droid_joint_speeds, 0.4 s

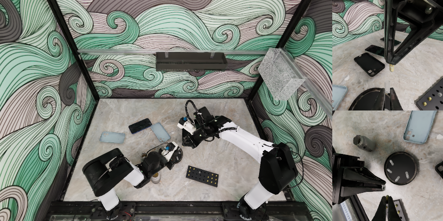R joints 32 96 73 -46 -30 -7, 276 -32 158, 2 60 -80, 72 -57 -41, 4. L joints -49 97 19 66 0 0, 257 3 116, 64 -74 -22, -76 -65 -1, 10. Camera -135 62 908, 64 0 -77, 0 -100 0

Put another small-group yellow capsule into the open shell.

[0.03, 0.01, -0.07, 0.11, 0.02, 0.06, 0.98, 0.00, 0.00, 0.00, 0.00, 0.00, 0.00, 0.93]
